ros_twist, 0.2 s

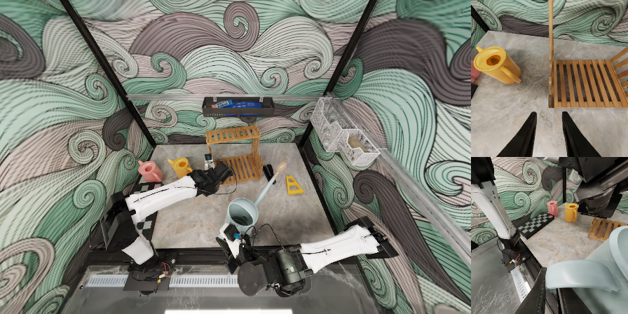R 49 -10 239, 55 76 -36, 76 -63 -17, 12. L 353 62 179, 74 16 -65, 21 -98 -1, 39. Camera -55 -60 795, 65 0 -76, 0 -100 0

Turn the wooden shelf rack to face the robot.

right_twist: {linear: {x: 0.001, y: -0.001, z: -0.001}, angular: {x: 0.00, y: 0.02, z: -0.01}}
right_gripper: {position: 0.000}
left_twist: {linear: {x: 0.001, y: 0.000, z: -0.002}, angular: {x: 0.00, y: 0.00, z: 0.00}}
left_gripper: {position: 0.039}
